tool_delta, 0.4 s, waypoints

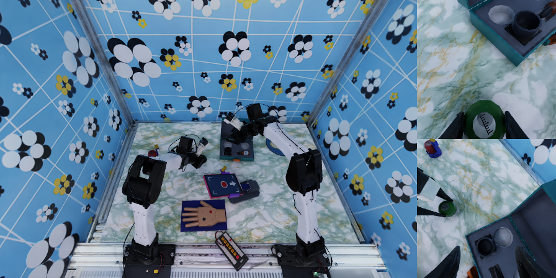R 114 727 625, -62 72 31, 49 4 87, 64. L -36 841 564, 50 72 49, 71 -2 -70, 46. Camera 883, 0 77 64, 100 0 0

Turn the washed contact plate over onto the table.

R495503513498500495499 L498494507503501502493
